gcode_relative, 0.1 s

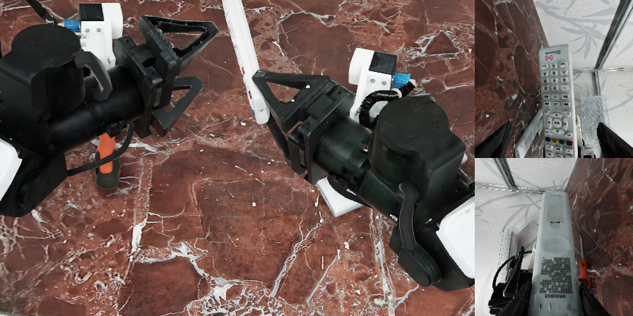R 290 42 131, 55 83 -11, 1 -14 -99, 49. L 322 124 133, 74 -64 -19, 8 -21 98, 89. Camera -107 -4 700, 49 10 -87, 19 -98 0

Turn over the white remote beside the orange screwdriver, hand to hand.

T1 G91 G1 X-6.1 Y-0.6 Z-2.4 A-3.2 B-2.4 C1.2 S7.3
T2 G91 G1 X-3.6 Y0.3 Z-0.2 A3.3 B-0.9 C-2.6 S89.6
